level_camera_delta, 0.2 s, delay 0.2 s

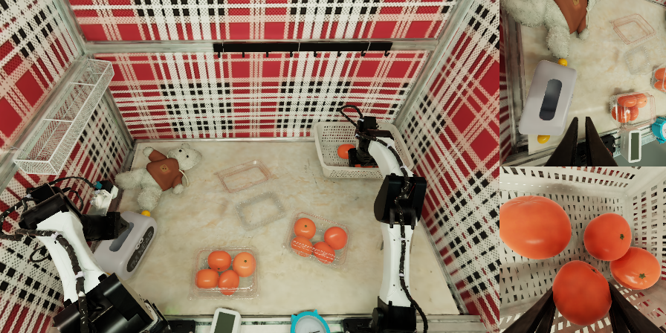R 447 826 697, 28 90 33, 96 -26 -12, 64. L -349 680 347, 27 86 44, 96 -27 -6, 12. Camera 890, 0 77 64, 100 0 0

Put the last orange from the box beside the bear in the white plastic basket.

R504495515510501501478 L500500500500500500499
